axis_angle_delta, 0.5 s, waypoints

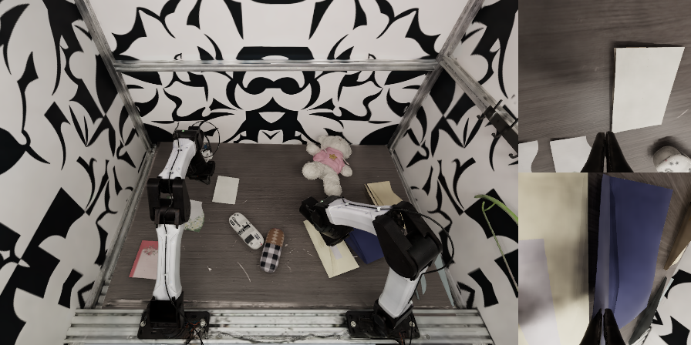R 276 -245 43, 18 -58 -80, 30 -74 60, 1. L 492 262 67, 1 -17 -99, -11 -98 17, 0. Camera -123 66 904, 62 -1 -78, 0 -100 1

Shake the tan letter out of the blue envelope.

right position: 0.6 -0.3 -0.7; rotation: -0.09 -0.67 -0.73 3.8; gripper: 0.0
left position: 0.0 0.0 0.0
